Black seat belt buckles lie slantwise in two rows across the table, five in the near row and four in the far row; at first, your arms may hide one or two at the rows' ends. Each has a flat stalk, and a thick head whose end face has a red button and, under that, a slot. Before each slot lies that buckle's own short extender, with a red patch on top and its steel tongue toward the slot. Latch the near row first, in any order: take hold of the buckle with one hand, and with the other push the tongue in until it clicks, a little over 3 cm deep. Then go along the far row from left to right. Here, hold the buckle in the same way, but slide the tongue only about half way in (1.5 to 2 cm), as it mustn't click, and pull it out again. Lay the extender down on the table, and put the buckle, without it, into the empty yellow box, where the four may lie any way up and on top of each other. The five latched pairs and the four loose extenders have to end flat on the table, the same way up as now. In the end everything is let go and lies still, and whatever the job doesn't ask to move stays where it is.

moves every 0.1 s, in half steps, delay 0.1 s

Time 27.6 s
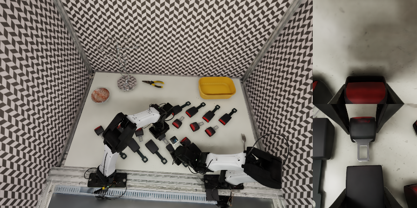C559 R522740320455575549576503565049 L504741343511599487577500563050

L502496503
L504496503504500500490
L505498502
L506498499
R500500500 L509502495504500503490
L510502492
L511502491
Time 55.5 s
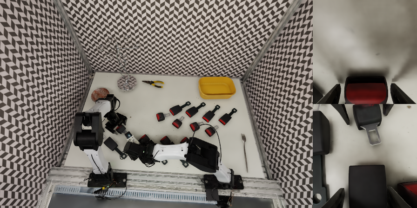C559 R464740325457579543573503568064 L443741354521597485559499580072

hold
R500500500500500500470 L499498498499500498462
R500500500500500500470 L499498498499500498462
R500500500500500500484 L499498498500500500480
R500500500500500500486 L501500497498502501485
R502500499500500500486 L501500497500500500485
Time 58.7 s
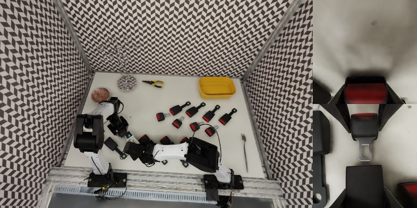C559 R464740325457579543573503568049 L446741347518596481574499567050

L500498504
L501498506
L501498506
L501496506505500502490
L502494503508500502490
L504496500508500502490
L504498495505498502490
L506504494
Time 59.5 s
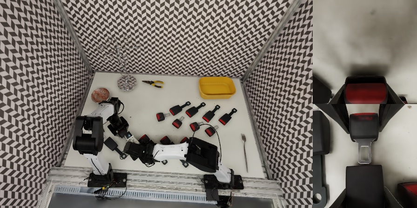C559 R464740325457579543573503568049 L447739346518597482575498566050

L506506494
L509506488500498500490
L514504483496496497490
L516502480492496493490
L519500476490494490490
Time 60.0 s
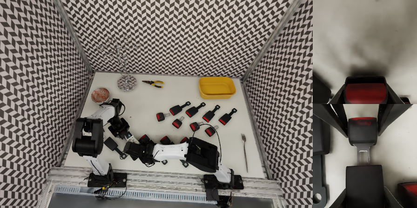C559 R464740325457579543573503568049 L448740344517597483575499566050

R501500502 L521500472490494490490
R501498502503500501490 L524498468490494490490
L521496472492496493490
R499496503 L519496473492496493490
R498496505 L522496469492496493490
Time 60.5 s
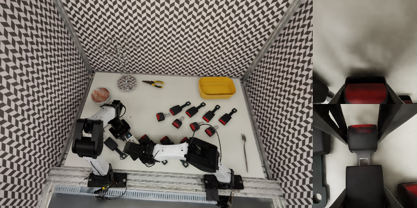C559 R464740325456579544573503568049 L450740342518597482574498567050

R497494506502502503490 L526498465489498492490
R497494506 L526498465488498491490
R497492506 L525500463485498490490
R497492506 L523498467486496492490
R497492506 L518498471489496492490
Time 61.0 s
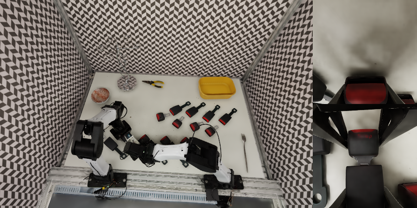C559 R463740325456579544573503569049 L451740340519597482574498567050

R497492506 L516496475490498494490
R497492506 L512496480492498493490
R497492506 L509496483492498493490
R497492506 L509496483492498493490
R497492506 L509496483492498493490
R497494506 L509496483493498495490
R497494506 L509496483493498495490
R497492506 L509496483493498495490
R497494506 L509496483493498495490
R497494506 L507496484493498495490
R497494506 L507498484493498495490
R497494506 L507498484493498495490
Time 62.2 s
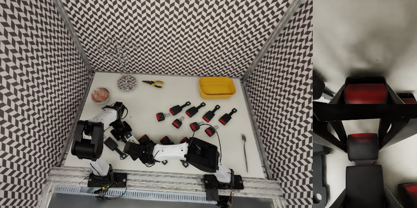C559 R463740325456579544573503568049 L452740339519596481574499568050

R497494506 L508498486493498495490
R497494506 L508498486493500495490
R497494506 L508498486493500495490
R498494505 L508498486493500495490
R497494506 L508498486493500495490
R497494506 L508498486493500495490
R497494506 L508498486493500495490
R497494506 L508498486493500495490
R499486503501500502516 L505494493496500497515
R501478502500500500516 L500490500500500500515
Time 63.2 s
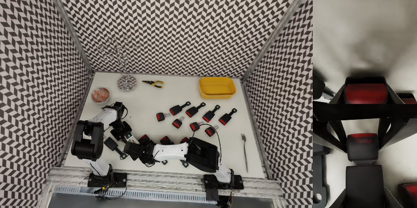C559 R463740325456579544573503568051 L453740339521596480573498568052

R502466499500500500513 L497480504503500501511
R500458488 L480482534516502512500
R500430488 L477456533517502514500
R500404488 L477436533515504515500
R495402487 L465440536515504515508
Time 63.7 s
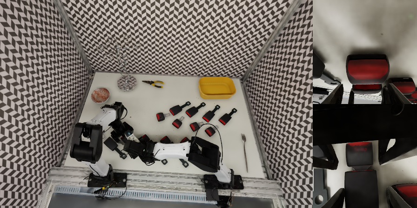C559 R464733327457578545574502567064 L455732335527593476572497569064

R490412487499494498500 L453456535514504517508
R470444487499488498500 L426484539515508519505
R455472486500486496500 L399500554520510523500
R461494483501484493500 L400506567525512525500
R450522480500482488500 L390512577530516529500
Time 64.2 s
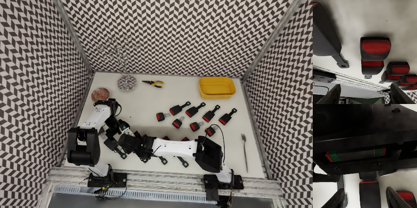C559 R455718330451573547574506567064 L449724334531591474570497572072

R443536477498480485500 L380516581529518532500
R424530478500478488500 L365522582528518535500
R447522475499480489500 L383524574526518534500
R451522470499478489500 L382524572525520536500
R449522466499478489500 L373522573525520536500
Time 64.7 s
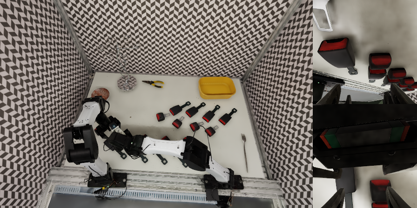C559 R444721333450572547571504570064 L438723339530593478572494569072

R437524469499476489500 L360520578526518538500
R454528464498478488500 L374522570523516537500
R470540459497480486500 L385524564521518538500
R481544458497482486500 L390528561519518538500
R478544457496482489500 L387528561519514538500
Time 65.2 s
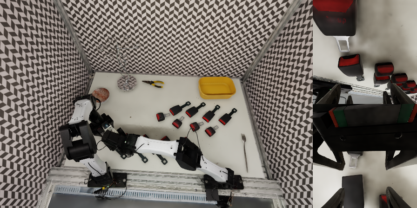C559 R435723335447571547568502573064 L427723343528594481574491566072

R478542457496482489500 L389528560519512538500
R482534455495482491500 L401526557519512538500
R485526456495484491500 L409530558519512538500
R489522456495484491500 L413536558517512539500
R489524456496486493500 L413540558517510539500
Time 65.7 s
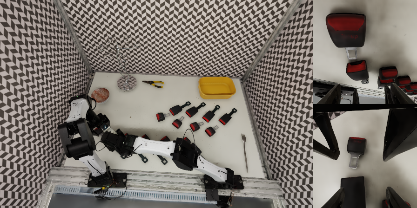C559 R433727335447571546567501574064 L423724344527594481576491565072

R491528455495486491500 L411542559519508538500
R491532455493486492500 L412542556519508538500
R491532455495486491500 L416540554519508538500
R492528456493486492500 L418540550516508537500
R492526456494486494500 L422538548516508537500
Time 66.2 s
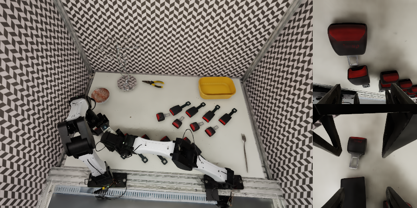C559 R433728335447571546567501574064 L421726346526595483576490564072

R492524456494486494500 L422536546514506538500
R494524456496486493500 L424534545513506536500
R496526456495486491500 L424532545513506536500
R498526460495488491500 L424532545513506536500
R499518473496492493500 L428526543515506535500
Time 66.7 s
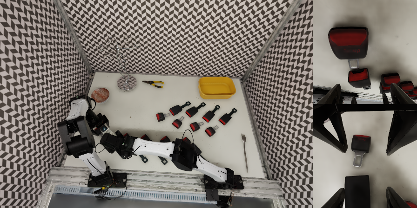C559 R431729331446572543564502577064 L419729346524595482577492564072

R505516488496496493500 L436518541516506532500
R507514501499500494500 L447510536516506528500
R506508503 L458506531513504523500
R503500505 L468504525510502517500
R501494506 L477502517507502512500
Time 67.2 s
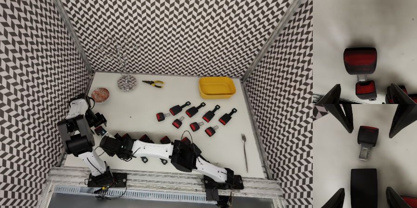C559 R432731328447575541562501579064 L413731350513598487579497562072

R501494506 L488500511504500507500
R498492505 L496500505
R498492505
R498492505
R498492505 L503500498
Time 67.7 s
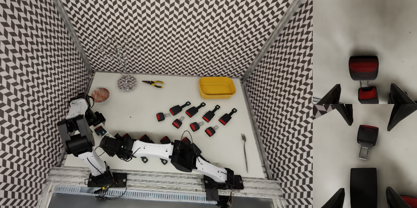C559 R432731328447575541562501579064 L411731351510599489579499561072

R497492504 L503500498
R497492504 L503500498
R497492504 L503500498
R499496503 L503500498
L503500498
L503500498
hold
R499508498500498500505 L501508497
R499516498500496500505 L501516497
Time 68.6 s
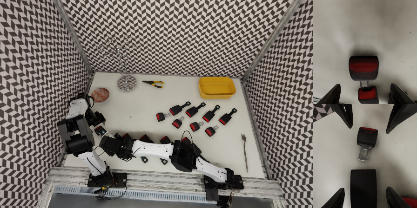C559 R432730329447574541562501578066 L411731351510599489579499561072

R498528497498492501500 L499528498496500497500
R498538497497490499500 L499536498
R498542492497488499500 L498538497
R494534494497490499500 L498532497
R496534493497490499500 L496528497
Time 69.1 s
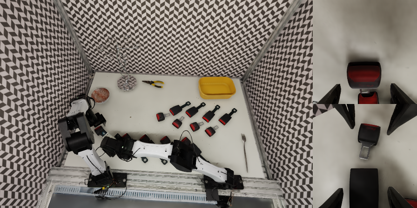C559 R432734329446574540560500580068 L411736351511599487579500561072

R496530493496492500500 L499522498
R498530492496492500500 L498524497
R499532494496492500500 L498524497499502498500
R501536493496490497500 L500526496
R501532493496492497500 L500520496
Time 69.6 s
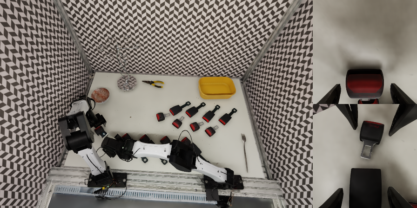C559 R431736328445574539558501582068 L410739352511599487579500562072

R501528493496492497500 L502514495
R501522493497494499500 L502510495
R501522493496494500500 L502508495
R502520495495496498500 L502508492
R502518495496496497500 L502508492
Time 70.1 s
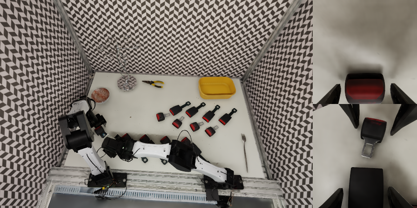C559 R431738328444574537556501583068 L410740352511599487579500562072

R503514496 L502506495
R503512496
R501508497
R499504498
hold
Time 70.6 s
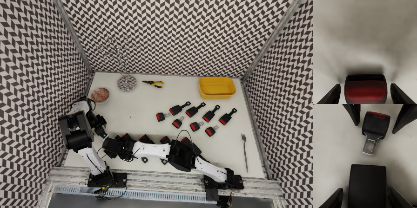C559 R431740327445575536555501583068 L410741351511598487579499561072

hold
R498496501
R498496501
R498496501
R498496501
R498496501
R498496501
R498496501
R498496501501500502466 L499500498500498500462
R498496501501500502466 L499500498500500500462
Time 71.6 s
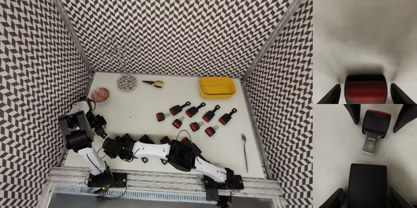C559 R432740327445575536555501583053 L410741351511598487579499561054

R498496501499500503481 L500500500500500500480
R500496500501500502486 L500500500498500501485
R500496500501500502486 L500500500498500501485
R500496500501500502486 L500500500500500500485
R500496500 L502492499500498500490
L501482497
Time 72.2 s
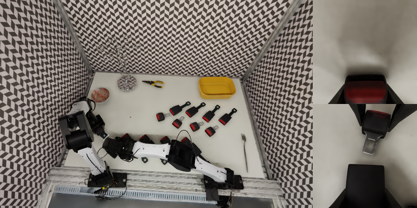C559 R431740328444575536555501583049 L410741351511598487579499561050

L500484491500488500490
L498484485500480500490
R502496499 L500484479500472500490
R503498498 L501486477500470500490
R503498498 L501486481503468501490
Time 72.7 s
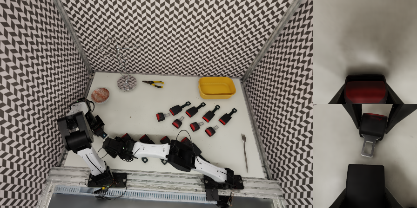C559 R431740328444574536555501583049 L410741348513598486573500569050

R504498500 L501488490503476501490
R504498500 L499492494505480502490
R503498498 L499496498505482502490
R503498498 L499496498505486502490
R504498500 L500496500504490503490
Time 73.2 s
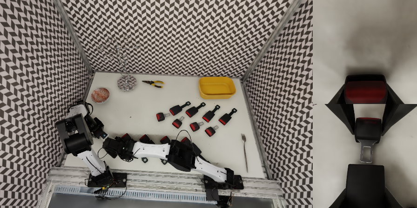C559 R431740328444574536555501583049 L410741346515598489564499577050

R503498501 L500496500503492501490
hold
L499496498
L499496498
hold
